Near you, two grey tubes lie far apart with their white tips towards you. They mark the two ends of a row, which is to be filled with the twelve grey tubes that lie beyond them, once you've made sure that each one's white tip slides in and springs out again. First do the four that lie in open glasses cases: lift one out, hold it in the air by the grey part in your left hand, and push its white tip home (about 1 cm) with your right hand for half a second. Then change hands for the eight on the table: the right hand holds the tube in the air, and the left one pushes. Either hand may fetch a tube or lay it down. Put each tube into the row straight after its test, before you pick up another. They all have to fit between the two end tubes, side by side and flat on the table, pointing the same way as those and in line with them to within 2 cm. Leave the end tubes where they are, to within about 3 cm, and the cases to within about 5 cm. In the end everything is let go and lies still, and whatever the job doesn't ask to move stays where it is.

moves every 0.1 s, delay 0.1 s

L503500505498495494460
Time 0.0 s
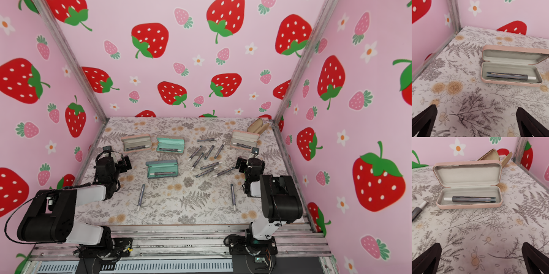C550 R566708386517543589598504479096 L394701380475540588596500528096

L505501511497490488460
L507501516495485483460
L505503516494481481465
L503507512492479480474
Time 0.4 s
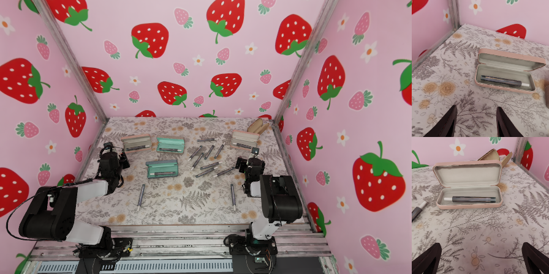C550 R566708386517543589598504479096 L397699385474544586594490534039

L502511508490478480491
L502513507489478479500
L502513507489478479500
L503513506489478480500
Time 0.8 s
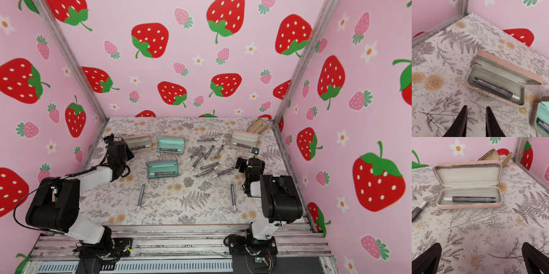C550 R566708386517543589598504479096 L399698391470554578583474550022

L503513505489478480500
L504513504489478480500
L504513504489479480500
L505513503489479480500
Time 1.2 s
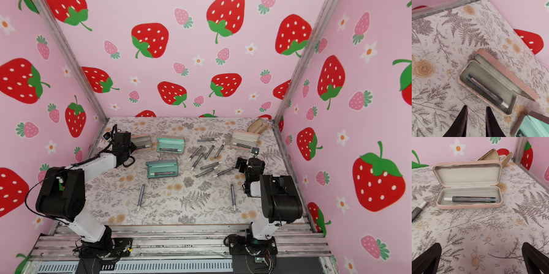C550 R566708386517543589598504479096 L401699397469566569565462566022

L507514503488480480500
L509514503488480479500
L510514503488481479500
L510514502488481479500
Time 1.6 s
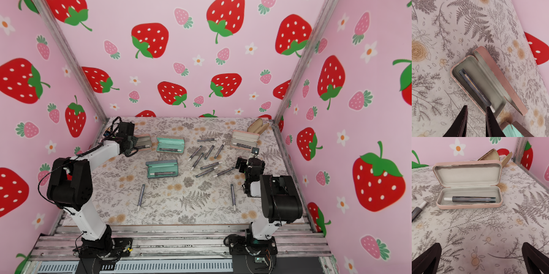C550 R566708386517543589598504479096 L404699403471575559543455578022

L509514501487481479500
L509514501487481479500
L509515500487481479500
L505514494488485485500
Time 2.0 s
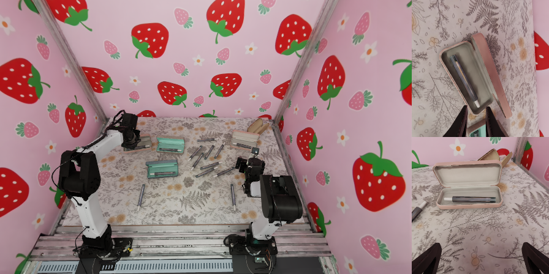C550 R566708386517543589598504479096 L409699409480585550517453587022

L503515493488486486500
L503514493489488487500
L503513496490488487500
L502512494491490490500
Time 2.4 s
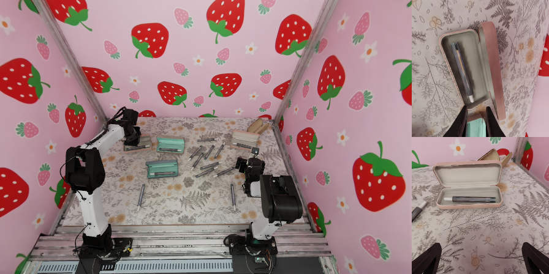C550 R566708386517543589598504479096 L410701411486589544502456590022

L501514492491491491500
L501516492491491491500
L500517493491490490500
L499517493491490490500
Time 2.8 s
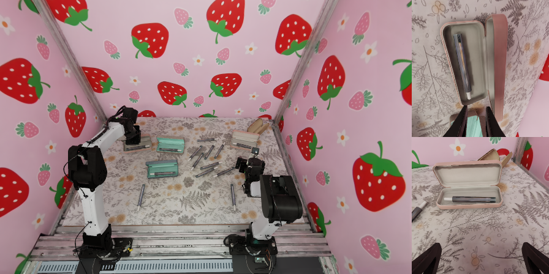C550 R566708386517543589598504479096 L411702412491591540491459591022

L499514492492492493500
L499511491493495495500
L499508491494497497500
L498507492494498499500
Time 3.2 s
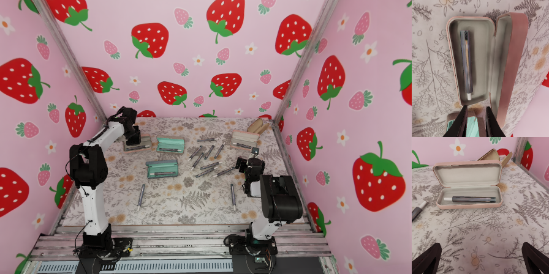C550 R566708386517543589598504479096 L412704412495593537482462591022

L497507492494498499500
L497507492494498500500
L497508493495499500500
L498506494496499500500
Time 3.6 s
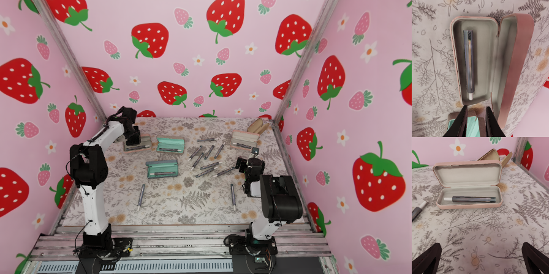C550 R566708386517543589598504479096 L411705411496594534481466592022

L499503497
hold
hold
hold
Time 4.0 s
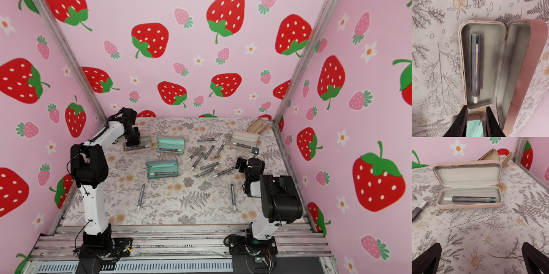C550 R566708386517543589598504479096 L411706410496595532480468593022

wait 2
L499512504499500500500
L497522507497500500500
L496529508496500500500
L497522507
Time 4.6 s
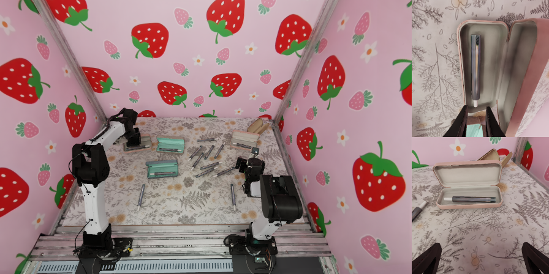C550 R566708386517543589598504479096 L411710410495595530480470593022

L498516506499501500500
L500509508500501500500
L500509509
L500511507
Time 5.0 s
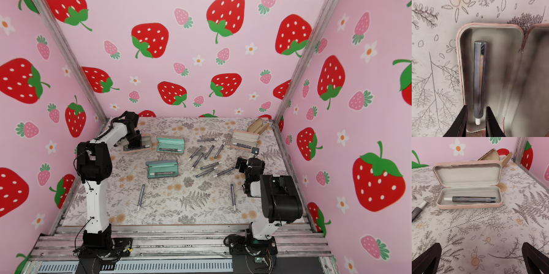C550 R566708386517543589598504479096 L410716412495596526479473594022

L500512504499501501500
L499510504
L499510505499501501500
L499509504
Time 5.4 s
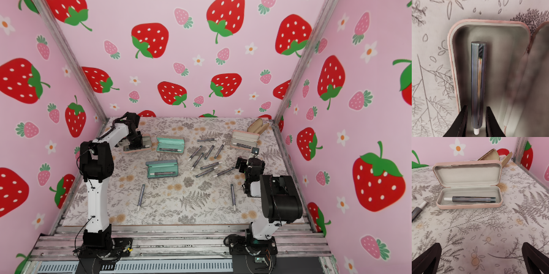C550 R566708386517543589598504479096 L410720413495597525479475595022

L499507504
L499505501
L499502502
L499501502
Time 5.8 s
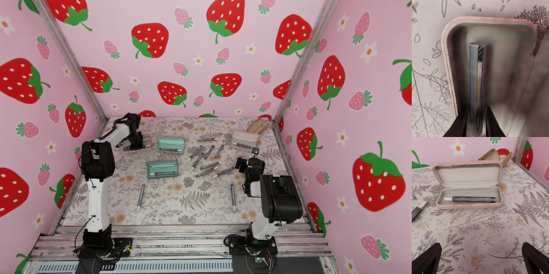C550 R566708386517543589598504479096 L410722413495597524480475595022

L499501502
L499501501
L499502501
L499501501
L499501501
L499502500
L499502499
L499501500
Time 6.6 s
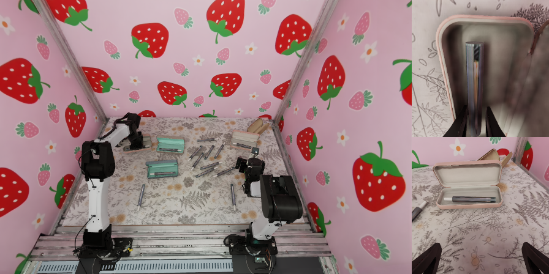C550 R566708386517543589598504479096 L410722414495597525480475595022

L499501499
hold
L499501499499500500477
L499501499499500500477
L499501499499500500486
L499501499499500500486
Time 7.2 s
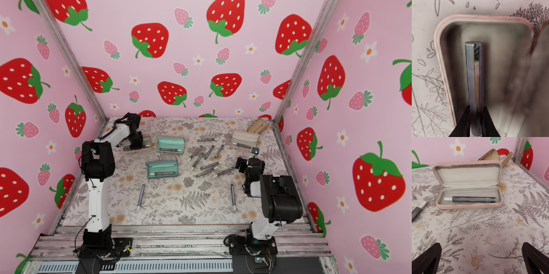C550 R566708386517543589598504479096 L410722414495597525480475595015

L499501499499500500486
hold
hold
R488497497501496500460 L499486499503500500490
R476494493502492500460 L499471499506500500490
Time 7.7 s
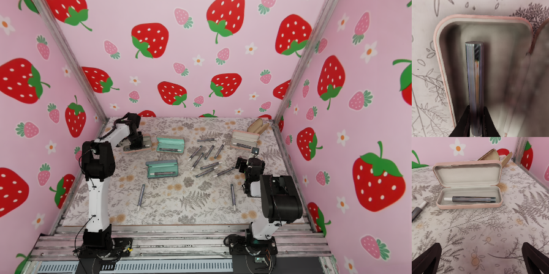C550 R566708386517543589598504479087 L410722414495597525481475595014

R465492489503488500460 L499456500509500500490
R473491491504491500460 L499457500508500500490
R471489491505490500460 L506445499508505499490
R467487490506489500479 L514439497506511498490
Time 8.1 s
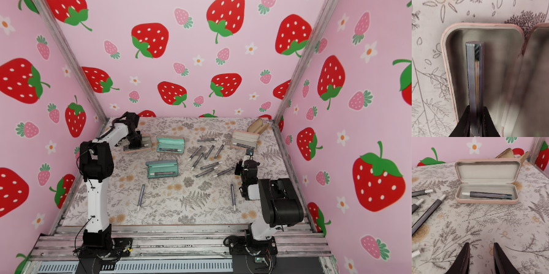C550 R557707383508542590599505489021 L409718413495596526481473594014

R465486489506488500495 L517439495505513497490
R463483489507487500500 L529442491505517496490
R462483489507486500500 L538450484503520495490
R464486488506487500500 L542457481502519495490
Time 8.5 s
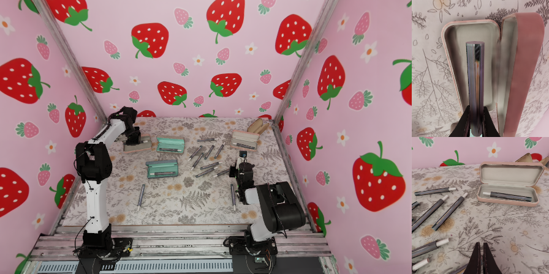C550 R546704380496539592600505502005 L411709412498596527490473596014

R462486488506487500500 L549464480502521495490
R461486487506486500500 L550467479503521494490
R464486488506487500500 L546470480503519494490
R464486487506487501500 L546472478502519494490
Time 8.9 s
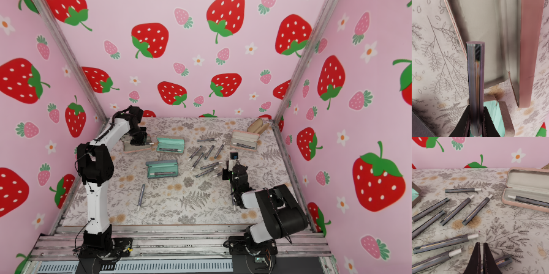C550 R534702377482535592598505517005 L423705407505597524508475597014

R462486487506487501500 L547473478502520494490
R464487487506487501500 L544475478502519494490
R463485487506487501500 L546475476502519494490
R463484487507487501500 L547474475502520494490
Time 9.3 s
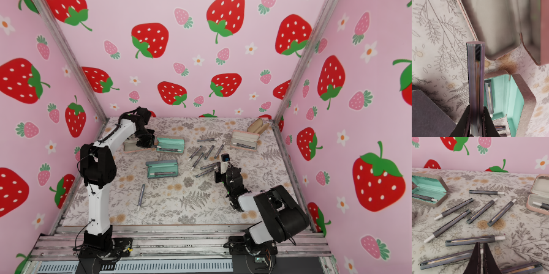C550 R522699373469532590595505531005 L435704402512597520524477594014

R464484488506487501500 L544474477502518494490
R462483488507487501500 L546474476501519494490
R461481489507487501500 L546473475501520493490
R461480491508487502500 L543472477502518493490
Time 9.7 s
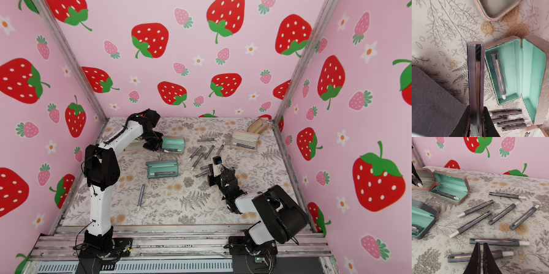C550 R511698368457529585590504544005 L447703396517597515540479589014

R460480494508487502500 L545473478502519493490
R461483494507487502500 L545473478502518493490
R461485494506487501500 L543474480502518493490
R472486496506491501500 L532479484501513494490
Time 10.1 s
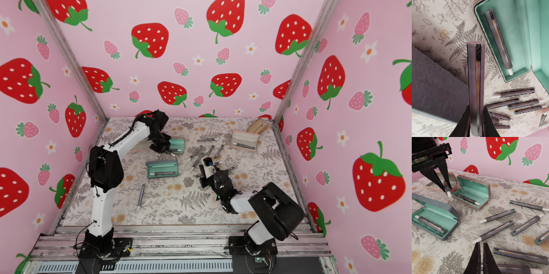C550 R499694365445525580583502556005 L458700390522597511555479581014

R477489501505493501500 L527483485500511494490
R481492505504495501500 L524487486499510495490
R481493507504495501500 L524490486499510495490
R482492506504496502500 L524491486499509496490
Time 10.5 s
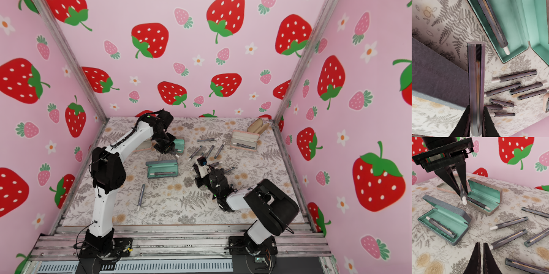C550 R492693366440523577579501561005 L464697387525596509562477575014

R484491504504496502500 L523492486498508496490
R485491504503496502500 L521491488499507496490
R487491504503496502500 L518490490499507496490
R487492504503497501500 L517491489499506496490
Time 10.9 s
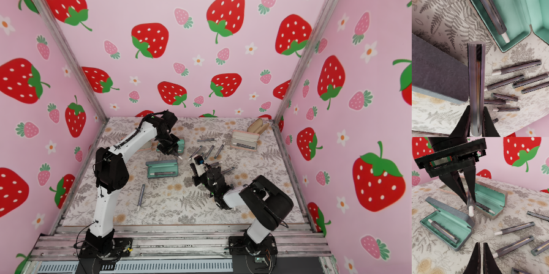C550 R489693367438522575577501563005 L468697385526596506567478571014

R487494503503497501500 L518491490499506496490
R489495502503497501500 L517491490499505496490
R492495501503498501500 L514491491500504496490
R494494501502498501500 L512491492500503496490
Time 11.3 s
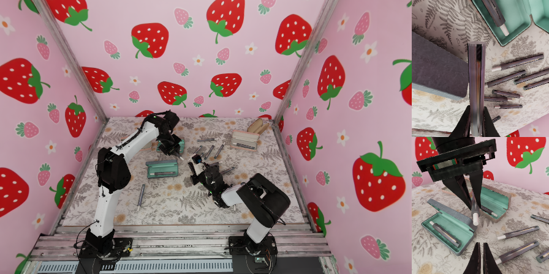C550 R487693368437521574576500565005 L471697384526596504569478569014

R495493501502498501500 L510492493500503496490
R495493501502498501500 L510491493500502496490
R495493501 L510491493500502496490
R496495501 L508492494500502496490
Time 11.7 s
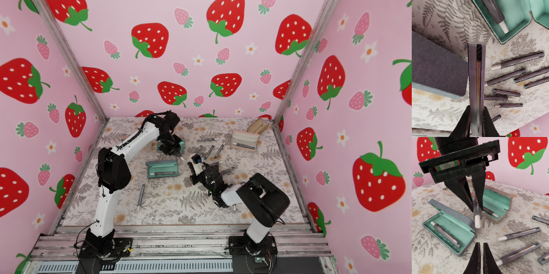C550 R486693368436521574575500566005 L472697383527596504570478568014

R498497500 L506492496500501497490
R499499500 L502493498
L500493499
L500494500
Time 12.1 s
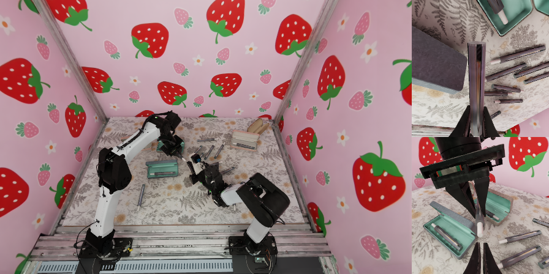C550 R485692368435520573575500566005 L474697382529596502570477567014

L499494500
L499494500
L499495500
L499497500
hold
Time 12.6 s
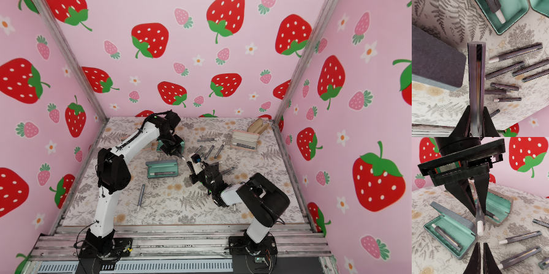C550 R485691368435519573575500566005 L474695382530595503570476567014

hold
L499502500
L499502500
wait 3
R497499502
R494497504501500501500
R492498506
R493500507
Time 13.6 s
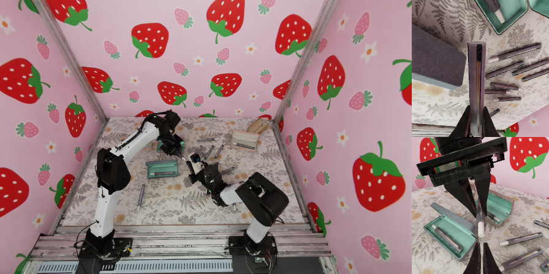C550 R484691369435519573575500567005 L474695382530595503570475567014

R495501508
R495500508
R493500511
R491501512
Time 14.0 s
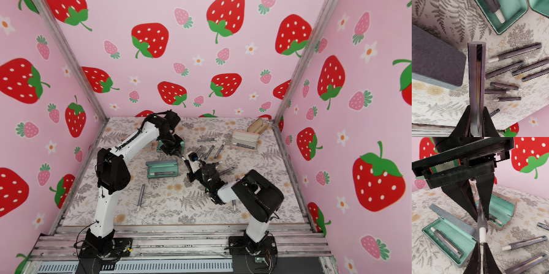C550 R482692371434519573574500567005 L473695382530595504570476567014

R491501513 L502501499
R492501512 L505501497
R494500510 L507500495
R494500510 L507500494498502498490
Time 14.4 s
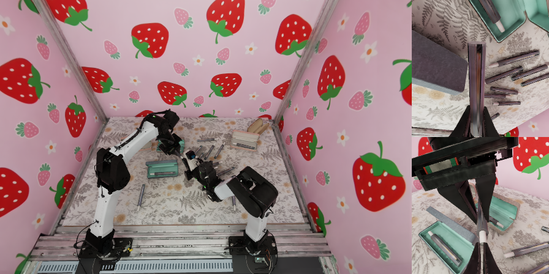C550 R479693374434519573574500567005 L471695384528596506569476568014

R494500510 L507500494498502498490
R494500510 L508500493498502497490
R495500510 L509500492497502497490
R496500508 L511499490497503497490
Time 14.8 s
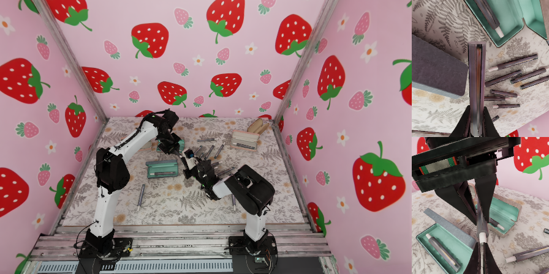C550 R477694376434519573574500567005 L470695385526596507569476568014

R497498507 L512498489497503497490
R498498506 L513498488496503496490
R499498505 L513498488496503496490
R499498505 L513498488496503496490
R499498505 L513498488496503496490
R499498505 L513498488496504496490
R499498505 L513498488496504496490
R499498505 L513498488496503496490
R499498505 L513498488496503496490
R499498505 L513498488496503496490
R499498505 L513498488496503496490
R499498505 L513498488496503496490
R508495494 L513498488496504496490
R518492483 L513498488496504496490
R528491473 L513498488496503496490
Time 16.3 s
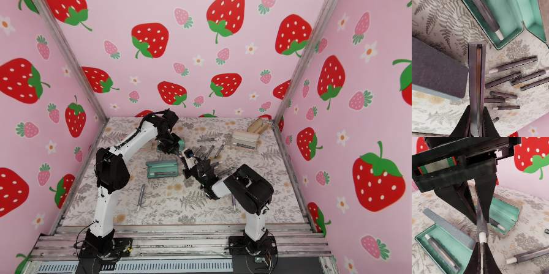C550 R477694375434519573574500567005 L470695385526596507569476568014

R524491477 L510498491497502497490
R514493487 L502499499
R507495495 L494499507
R507495496 L492500509503498502490
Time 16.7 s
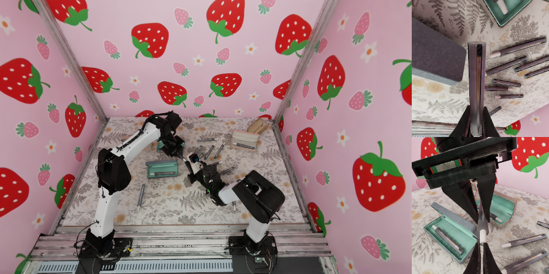C550 R483692369434519573574500567005 L475695380531595501571476566014

R508495495 L492500509503498502490
R508496494 L493500508502498502490
R508496495 L485496496503503504490
R508497495 L476492485504507506490
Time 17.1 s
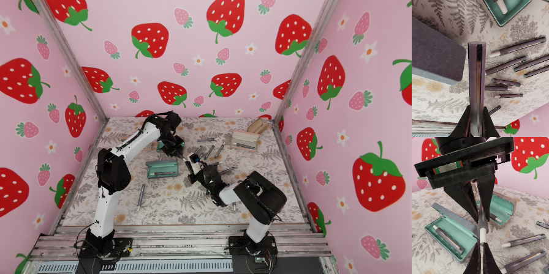C550 R483691369434518573574500567005 L475695380532595501571476566014

R508499494 L469488474504511508490
R508499495 L466481470506513508490
R508500495 L465479471508515508490
R508500495 L464483470507515509490
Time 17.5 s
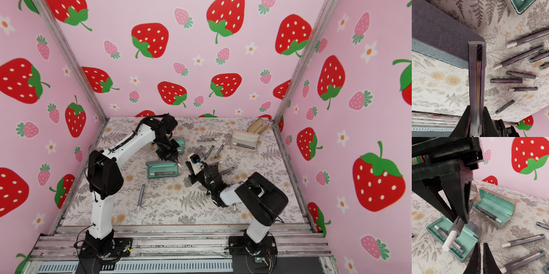C550 R484691368433518573574500568005 L469692370529596497578479559014

R509500494 L462494470506515510490
R509500494 L461502469506515511490
R509500494 L461507469506516512490
R508501495 L463512474507516511490
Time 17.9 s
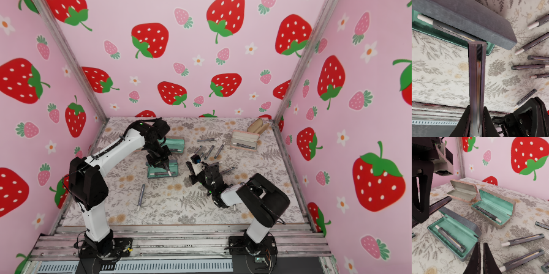C550 R485690367433517573574500568005 L459689356522597493588483545014

R509502495 L466517478508516510490
R509501495 L467522480509516510490
R509501494 L470526483509516510490
R509502494 L471528486510516509490
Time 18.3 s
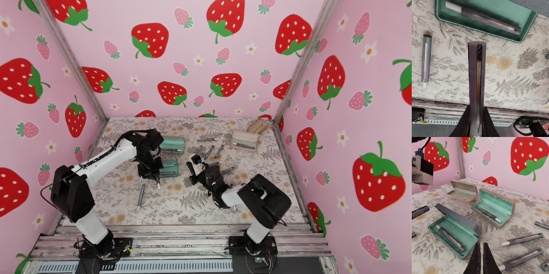C550 R485690366433517573574500568005 L451694346516598491594488533014

R509503494 L472529488510516509490
R509503495 L474532488510516509490
R508503495 L476532490511516509490
R508503495 L478531492511516509490
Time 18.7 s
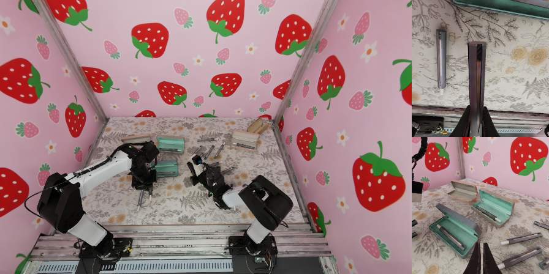C550 R486689366433516573574500568005 L443704337509599491598492519014

R508504495 L482523500510512507490
R508504495 L487521507510509506490
R508503495 L490520511509507505490
R508503495 L490522509508505505490
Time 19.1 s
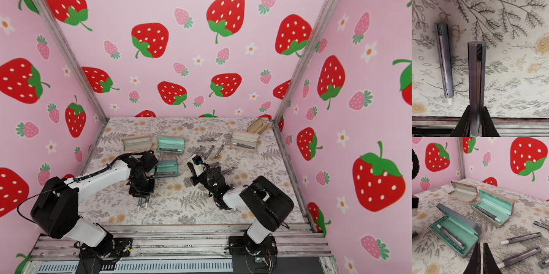C550 R486689365433516573574500568005 L440712333505600493600495507014

R508504495 L491520508507504505490
R508505496 L491518508507504505490
R507505496 L492516508506503505490
R507504496 L491516507506503506490
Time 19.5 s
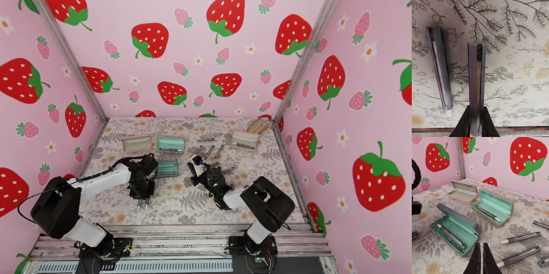C550 R486689365433516573574500568005 L440716333505600495600495505014

R507504496 L491516507505503506490
R506503497 L490517505504503506490
R504502499 L490516505504502506490
R503502500 L490513505504502506490
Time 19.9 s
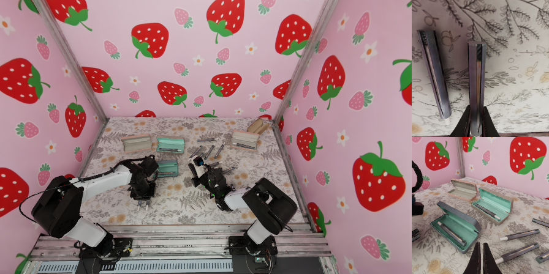C550 R488689364434518573574500567005 L440719333505600496600495503014

R502501500 L490510506504501506490
L490509506504501506490
L490509505504501506490
L489509504503501506490
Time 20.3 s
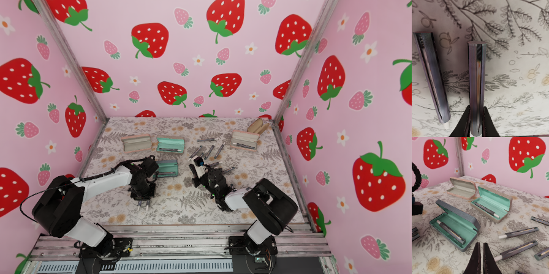C550 R488690364434519573574500567005 L440719333506600497600494503014

L489508504503501507490
L491506504503501506490
L494504504502501504490
L497502502
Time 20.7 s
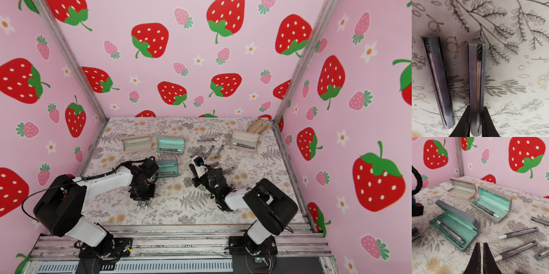C550 R488690364434519573574500567005 L437721334501600499600499502014

L498501501
hold
hold
hold
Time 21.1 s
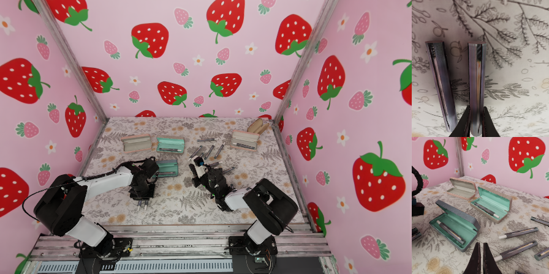C550 R488690364434518573574500567005 L437722334500600500600500501014

L500500499500499500514
L500499499500499500509
L500499499500499500507
hold
hold
